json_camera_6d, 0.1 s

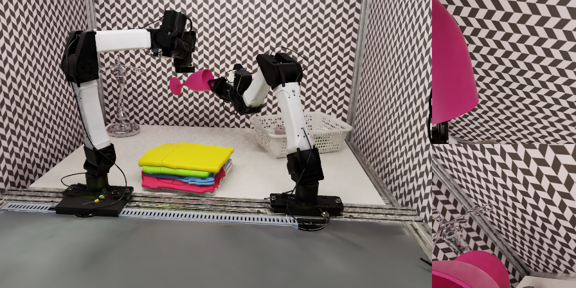R -17 -239 1469, -62 -43 66, 53 39 75, 8. L -85 -316 1339, 32 -1 95, 4 -100 -3, 90. Camera 541, 0 -94 -34
{"right": {"position": [-0.017, -0.239, 1.469], "rotation": [0.577, -0.816, 0.013, 0.533, 0.389, 0.751], "gripper": 0.008}, "left": {"position": [-0.085, -0.316, 1.339], "rotation": [-0.947, -0.048, 0.319, 0.041, -0.999, -0.028], "gripper": 0.090}}

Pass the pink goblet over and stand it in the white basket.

{"right": {"position": [0.025, -0.264, 1.451], "rotation": [0.511, -0.860, -0.005, 0.617, 0.362, 0.699], "gripper": 0.002}, "left": {"position": [-0.096, -0.303, 1.320], "rotation": [-0.955, -0.075, 0.287, 0.087, -0.996, 0.031], "gripper": 0.090}}
